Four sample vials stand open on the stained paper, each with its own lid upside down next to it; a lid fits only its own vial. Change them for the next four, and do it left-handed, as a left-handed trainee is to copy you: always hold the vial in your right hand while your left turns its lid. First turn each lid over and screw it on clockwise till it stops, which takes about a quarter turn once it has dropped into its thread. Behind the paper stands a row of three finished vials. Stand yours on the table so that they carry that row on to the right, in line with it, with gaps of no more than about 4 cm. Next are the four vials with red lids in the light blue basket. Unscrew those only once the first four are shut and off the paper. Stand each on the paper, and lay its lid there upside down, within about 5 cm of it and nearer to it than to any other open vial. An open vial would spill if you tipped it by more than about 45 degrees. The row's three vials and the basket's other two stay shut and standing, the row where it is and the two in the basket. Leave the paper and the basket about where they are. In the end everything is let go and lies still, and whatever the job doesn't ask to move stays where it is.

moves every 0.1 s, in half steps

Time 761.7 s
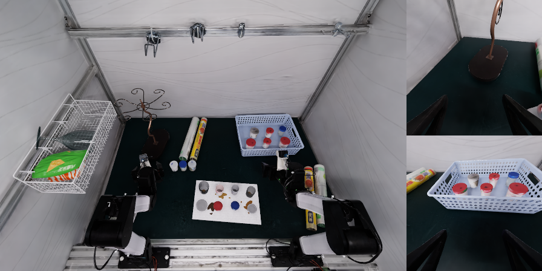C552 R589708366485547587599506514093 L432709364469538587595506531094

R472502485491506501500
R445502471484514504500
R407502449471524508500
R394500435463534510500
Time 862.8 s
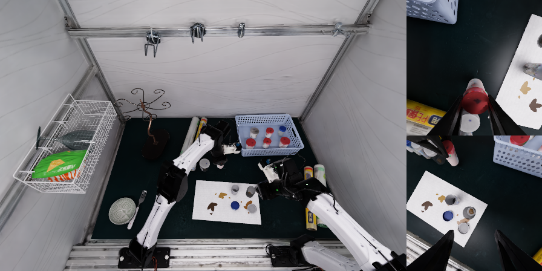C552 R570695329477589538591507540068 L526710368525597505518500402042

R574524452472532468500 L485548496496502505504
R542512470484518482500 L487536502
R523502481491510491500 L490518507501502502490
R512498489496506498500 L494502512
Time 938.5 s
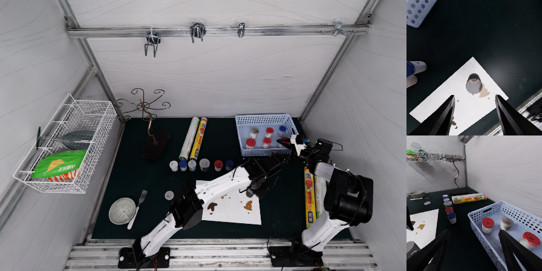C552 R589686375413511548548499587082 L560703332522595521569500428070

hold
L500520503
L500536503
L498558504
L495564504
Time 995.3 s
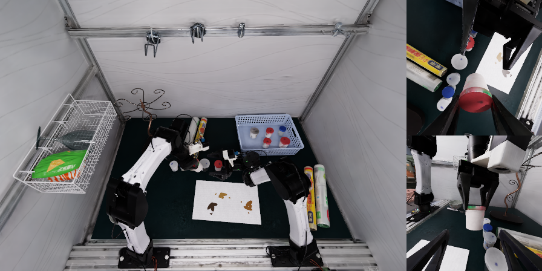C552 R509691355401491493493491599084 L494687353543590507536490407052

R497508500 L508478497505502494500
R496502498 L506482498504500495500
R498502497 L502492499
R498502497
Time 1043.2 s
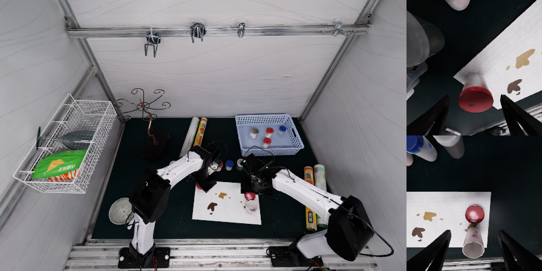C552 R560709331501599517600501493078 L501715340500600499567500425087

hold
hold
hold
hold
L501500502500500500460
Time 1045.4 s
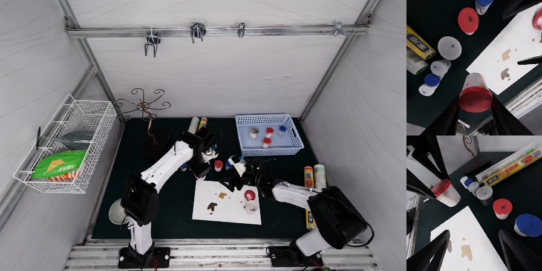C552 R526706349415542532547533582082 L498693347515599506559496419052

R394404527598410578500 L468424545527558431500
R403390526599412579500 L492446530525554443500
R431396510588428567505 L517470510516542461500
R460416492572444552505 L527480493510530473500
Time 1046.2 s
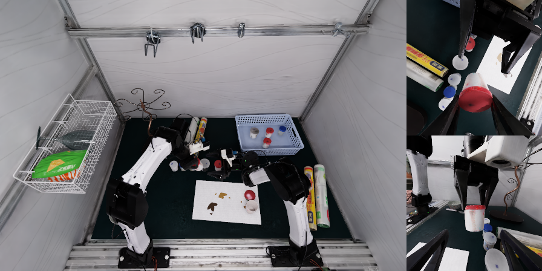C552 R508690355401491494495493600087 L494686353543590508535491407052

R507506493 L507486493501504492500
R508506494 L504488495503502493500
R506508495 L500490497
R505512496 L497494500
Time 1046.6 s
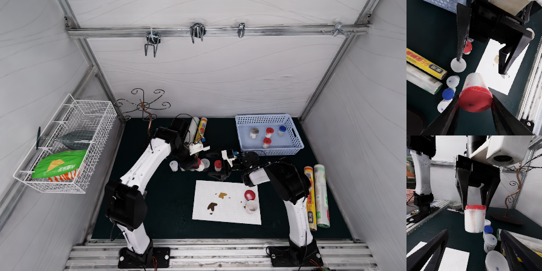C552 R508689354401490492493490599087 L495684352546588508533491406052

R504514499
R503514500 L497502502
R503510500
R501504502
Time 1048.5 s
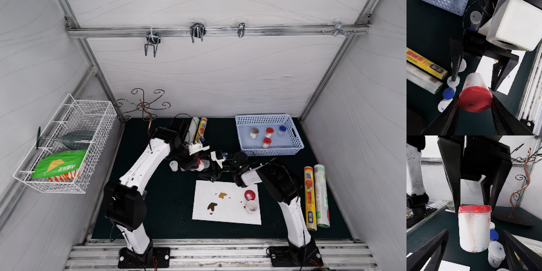C552 R497693354401492492493494600087 L495684352546588508534491406052

R489492505
R488492504505500504500
R491492501
R494494499
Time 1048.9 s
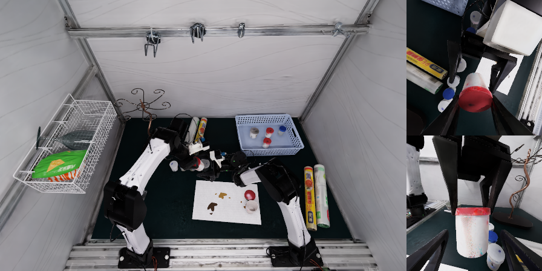C552 R496693354401492492493493600087 L495684352546588508534491406052

R499494498
R500494500
R500494500
R500496500
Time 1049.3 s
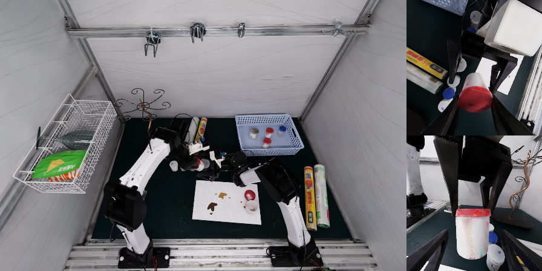C552 R496692354401491492493492599087 L495684352546588508534491406052

hold
hold
hold
hold
hold
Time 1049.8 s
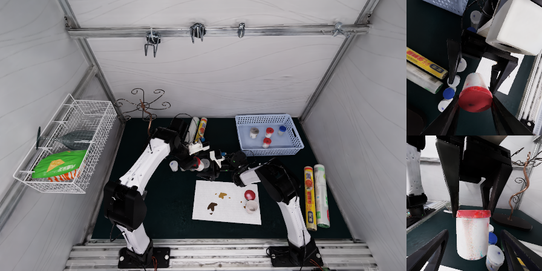C552 R496692354401491492493492599087 L495684352546588509534492406052

R500500500499500498460
R500500500499500498460
R500500500499500498462
R500500500499500498484
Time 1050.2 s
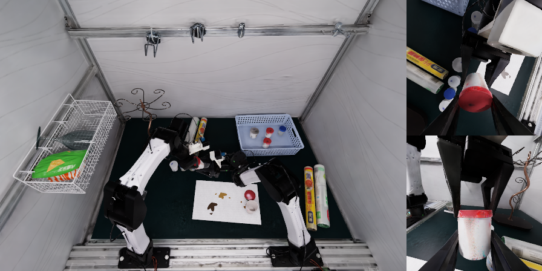C552 R496692354401491492493492599045 L495684352546588509534492406052

R500500500499500498487
R500500500499500498487
R500500500499500498487
L500502497480466497500
L500502497463434492500
L500500497447406489500
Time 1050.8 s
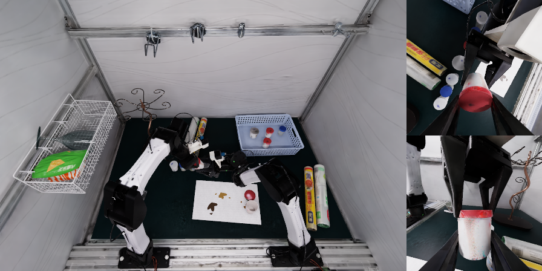C552 R496692354401491492493492599045 L495684352546589509548484414052

L502500499441392486500
L502500499438384486500
L503498498435380485500
L503498498435380485500
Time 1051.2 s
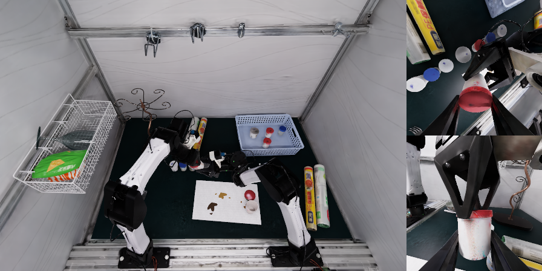C552 R496692354401492492493492599045 L494684353545589509583462458052

L502498496435380485500
L503498498435378485500
L503498498435378485500
L502498496452412488500
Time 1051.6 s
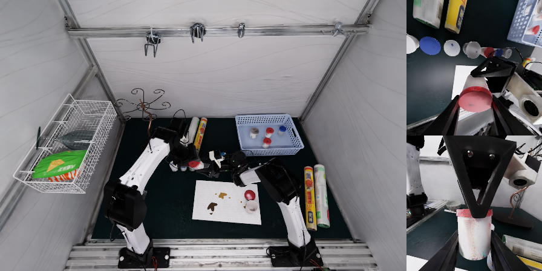C552 R496693354401492492493493599045 L494685353545589510586454521052

R503496500 L505498496470446492500
R503496500 L504494495484472494500
R502496499 L502492496490486497500
R502496499 L496484495495492496500
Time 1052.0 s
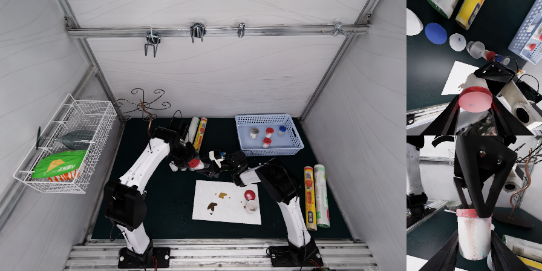C552 R496693354401492492493493599045 L493685353545589510580455539052

R502496499 L495476496
R502496499 L494468495
R502496499 L493464493
L494470495
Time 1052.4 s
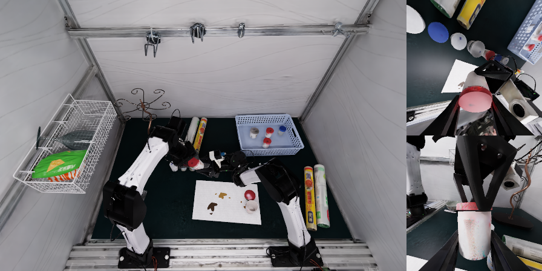C552 R496692354401492492493493599045 L493683353545589509580456541052

L496478495
L499480498
L501480502
L500480503
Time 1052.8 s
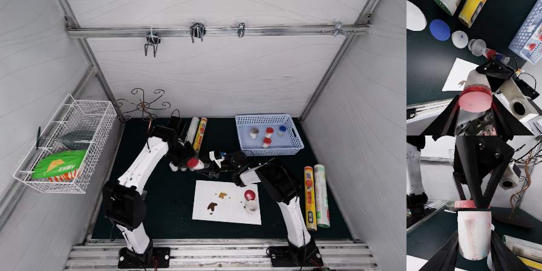C552 R496692354401492492493493599045 L492682352545589507580456542052

L500480503
L501482504
L500486503
L501490502
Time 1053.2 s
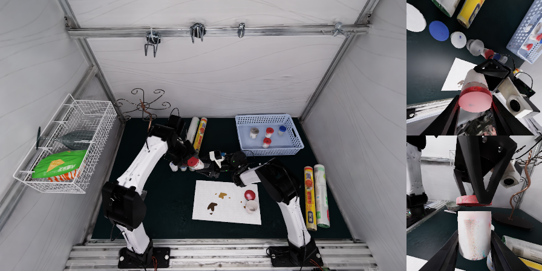C552 R496692354401491492493492599045 L492681352546589508579455541052

L500494500
L500496500
hold
hold
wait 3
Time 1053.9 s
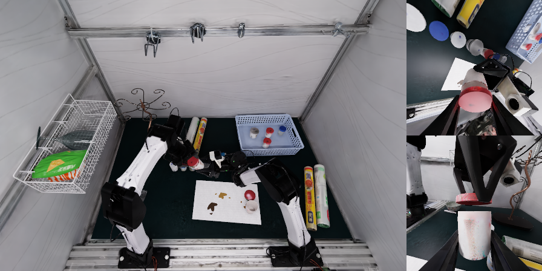C552 R496692354401491492493492599045 L492680352546588509579455541052

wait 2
L493490497
L488478497
L477468492501504504500
L469464488501508504500
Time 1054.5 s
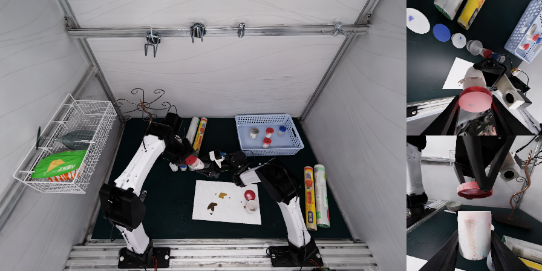C552 R496692354401491492493492599045 L490676352546588510579454540052

L454498474502526516500
L442532460503544525500
L428580444505566538500
L416616435508584549500
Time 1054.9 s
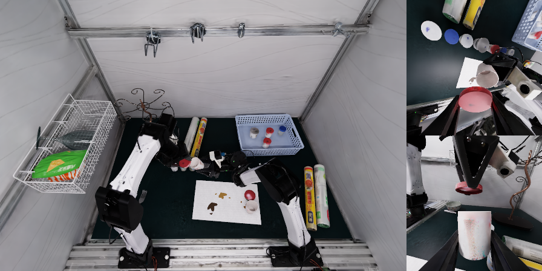C552 R496692354401492492493492599045 L483679347539592504590461521052

L407638432511594556500
L402640440516602557500
L407632453521598554500
L412626467523594550500
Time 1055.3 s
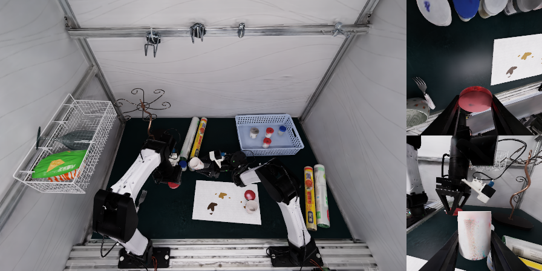C552 R496692354401492492493492599045 L470700334516599494596483477052

L435616488521572536500
L454610501518554529500
L473596514514532519500
L486586518511520512500
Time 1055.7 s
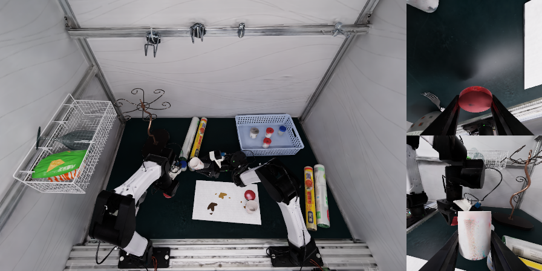C552 R496692354401492492493492599045 L463715331504600498588496452052

L490572517507510510500
L493568510503506508500
L494556502499504508500
L493546497497502507500
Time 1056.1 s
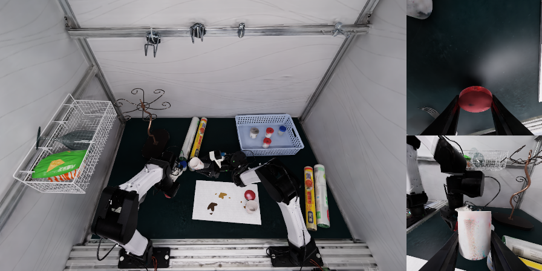C552 R496692354401492492493492599045 L463722333503600502586498450052

L494534495496500508500
L491530491495500506500
L491528487493500507500
L489528485491500509500
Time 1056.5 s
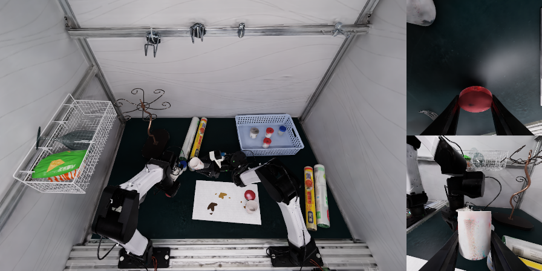C552 R496692354401492492493492599045 L464722335504600504586499449052

L492528481491502509500
L490528483491500509500
L491524484492500506500
L496514491495500504500
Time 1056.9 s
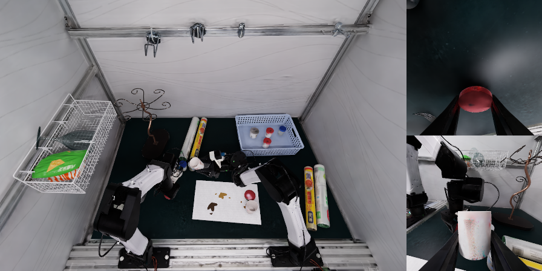C552 R496692354401492492493492599045 L462725333501600500586499450052

L499504498
hold
hold
L502504499
L502506499
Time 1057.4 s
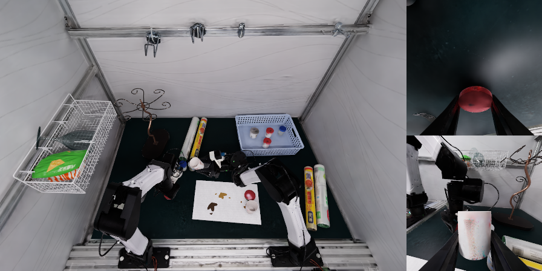C552 R496692354401492492493492599045 L462726333500600500586500450052

L500506497500500500529
L500504497500500500529
L502502499500500500518
hold
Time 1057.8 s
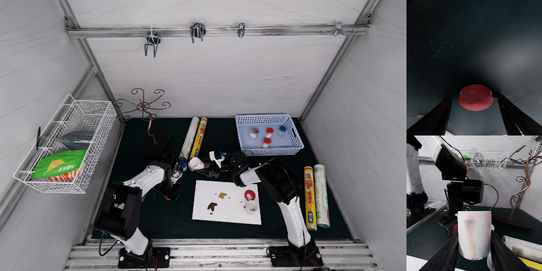C552 R496692354401492492493492599045 L462726332500600500586500449080

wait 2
L502472499500500497500
L502446499501500494500
L503392500511498475500
L505342506523496454500
L509312506529496437507
